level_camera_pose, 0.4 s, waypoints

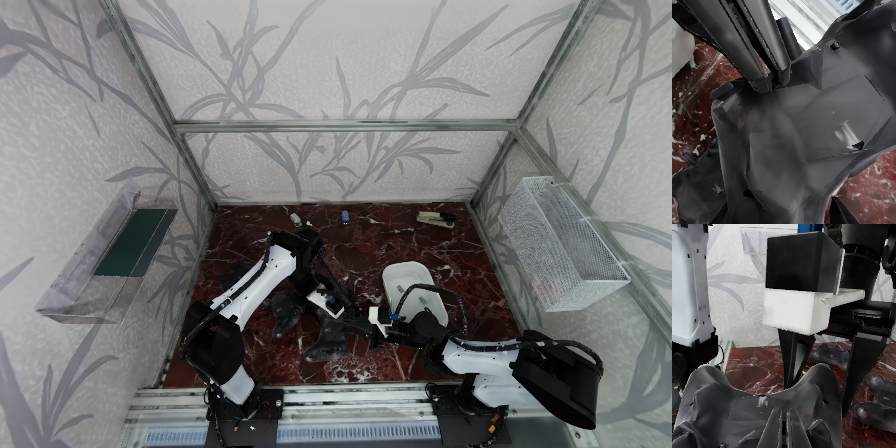R 33 705 235, -99 -5 16, 16 -2 99, 2. L -31 737 279, 41 84 -34, -66 2 -75, 53. Camera 912, 0 79 62, 100 0 0
R508676309401495516516498599002 L492684320541584466434502425053

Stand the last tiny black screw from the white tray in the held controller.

R508678309401496516516499599000 L492684320541584466434502425012
